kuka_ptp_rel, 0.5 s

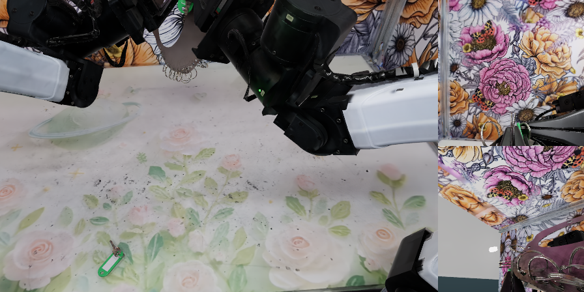R joints 48 74 42 50 19 115, 310 -38 366, 84 45 30, -2 57 -82, 2. L joints -26 105 62 85 54 -38, 332 -12 366, 5 -92 39, -100 -4 3, 2. Camera -137 -39 512, 71 -3 -71, -6 -100 -2

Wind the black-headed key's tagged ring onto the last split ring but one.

R: PTP_REL {A1 -0.12, A2 -0.04, A3 -0.02, A4 0.03, A5 0.44, A6 0.31}
R: GRIP(0.0)
L: PTP_REL {A1 -0.02, A2 0.19, A3 0.02, A4 -0.01, A5 0.04, A6 -0.11}
L: GRIP(0.0)
